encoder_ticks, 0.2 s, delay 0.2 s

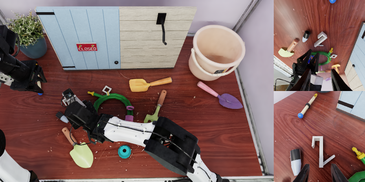R joints 64 127 85 3 18 17, 306 191 63, 59 50 -63, 62 -78 -3, 36. L joints 6 106 101 -86 19 -76, 343 288 188, 2 -33 -94, 99 -12 6, 37. Camera -7 -7 861, 44 -6 -90, -2 -100 5
2771,3490,3011,2084,2251,2238,36,2114,3249,3203,1064,2267,1187,37

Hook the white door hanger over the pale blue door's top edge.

2773,3501,3020,2074,2266,2241,36,2114,3253,3213,1051,2302,1186,38
